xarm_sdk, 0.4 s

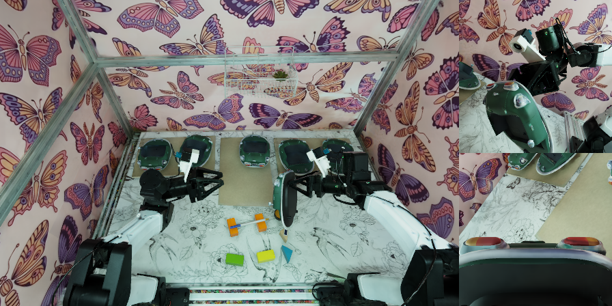R 308 -149 211, 35 85 -40, 60 -53 -60, 77. L 273 102 288, 15 -98 9, -89 -10 45, 43. Camera -116 61 883, 63 1 -77, -1 -100 -2
right.set_servo_cartesian([307.8, -149.2, 210.9, -123.5, -43.9, 2.3])
right.set_gripper_position(681)
left.set_servo_cartesian([272.7, 101.6, 288.3, 79.1, -62.6, 18.5])
left.set_gripper_position(386)

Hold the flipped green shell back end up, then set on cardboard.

right.set_servo_cartesian([298.2, -104.1, 265.0, -108.4, -56.3, -4.2])
right.set_gripper_position(316)
left.set_servo_cartesian([215.7, 101.9, 300.9, 71.8, -67.1, 18.0])
left.set_gripper_position(389)
